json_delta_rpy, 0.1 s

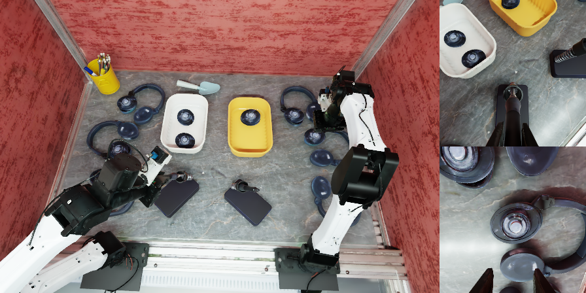R 426 -373 113, 10 -5 -99, 6 -100 5, 34. L 193 140 221, 51 -45 -73, -65 -76 1, 16. Camera -26 -18 901, 43 0 -90, 3 -100 1

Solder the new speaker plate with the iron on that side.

{"right": {"position": {"x": -21.8, "y": 16.4, "z": 8.8}, "rotation": {"roll": 0.8, "pitch": -0.8, "yaw": 3.4}, "grip": 0.37}, "left": {"position": {"x": 1.3, "y": -1.4, "z": -1.8}, "grip": 0.00}}
